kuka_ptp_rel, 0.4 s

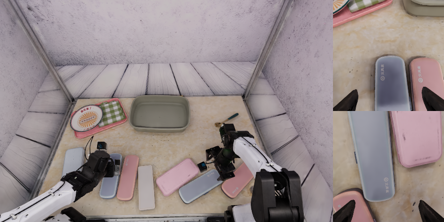R joints 2 81 51 -63 -15 -110, 215 -260 89, -3 24 -97, 94 35 5, 90. L joints -30 57 22 -15 -20 -22, 257 223 88, 70 -1 -72, -3 -100 -1, 90. Camera -120 -50 890, 65 0 -76, -2 -100 -1

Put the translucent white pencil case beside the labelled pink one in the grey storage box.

R: PTP_REL {A1 2.52, A2 -1.87, A3 -1.35, A4 -0.14, A5 1.97, A6 -1.91}
L: PTP_REL {A1 0.00, A2 0.05, A3 0.00, A4 0.00, A5 0.00, A6 0.00}
